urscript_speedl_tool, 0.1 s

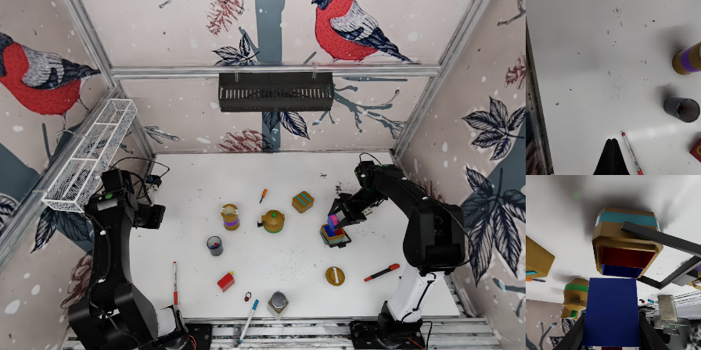R 239 777 444, -56 82 -12, 31 8 -95, 41. L -328 691 405, 7 91 41, 99 0 -17, 0. Camera 883, -1 77 64, 100 1 0

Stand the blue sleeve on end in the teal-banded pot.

speedl(in_tool([-0.007, -0.003, -0.011, 0.03, 0.01, -0.05]), a=5) # right
rq_move(169) # right
speedl(in_tool([0.000, 0.000, 0.000, 0.00, 0.00, 0.00]), a=5) # left
rq_move(255) # left
